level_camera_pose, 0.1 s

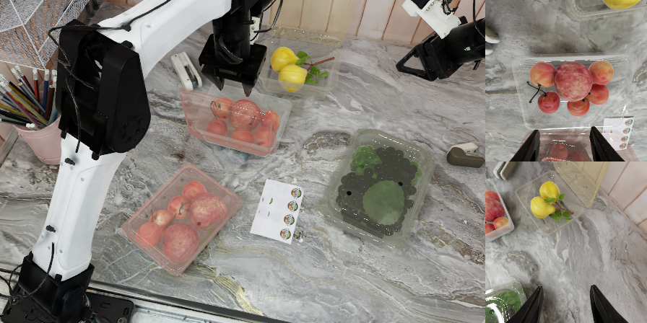R 306 541 571, -46 75 47, 72 2 69, 50. L -11 585 543, 2 100 8, 95 0 -32, 49. Camera 720, 0 84 54, 100 -1 0
R577635393454575547572502569050 L497646386502600508595500468049

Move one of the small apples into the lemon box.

L491655384500600502595500470050
